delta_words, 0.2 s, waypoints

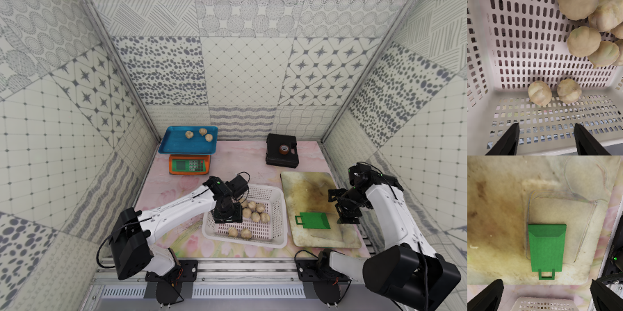R 431 654 236, 0 100 0, -1 0 -100, 90. L -5 676 204, 18 98 -9, 98 -18 -1, 59. Camera 799, 0 77 63, 100 0 0

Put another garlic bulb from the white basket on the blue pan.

R right 0 tipaway 0 open 1 L left 8 near 10 tipnear 2 tipleft 1 open 1
